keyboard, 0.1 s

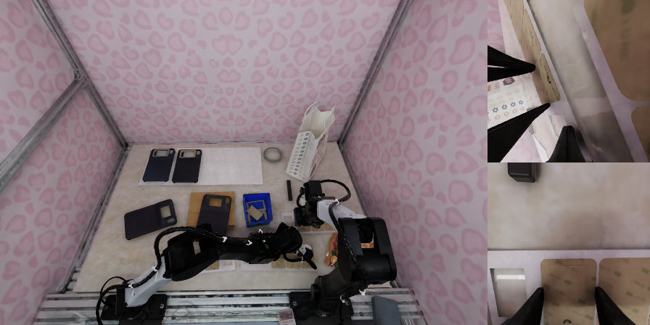R 239 873 416, -2 97 26, 100 1 4, 51. L 177 877 372, 47 61 64, -36 79 -49, 0. Camera 890, 0 77 64, 100 0 0

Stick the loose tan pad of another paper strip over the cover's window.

R> a4 r12 s1 x5 L> a1
